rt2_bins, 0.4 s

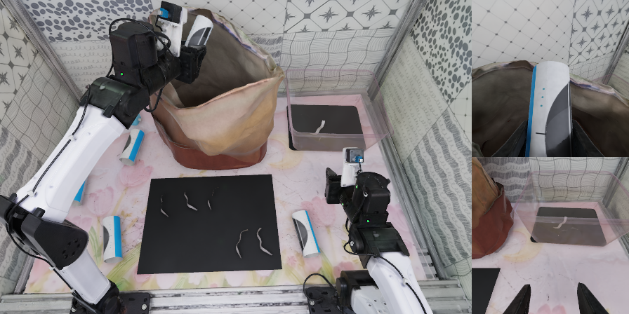R 288 -301 180, 91 0 -42, 1 -100 1, 44. L 478 54 435, 86 -46 -24, -47 -88 -1, 41. Camera -88 -40 850, 54 1 -84, -3 -100 -3

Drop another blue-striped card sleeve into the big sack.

0 128 128 128 128 128 128 126 127 128 128 128 128 128 140
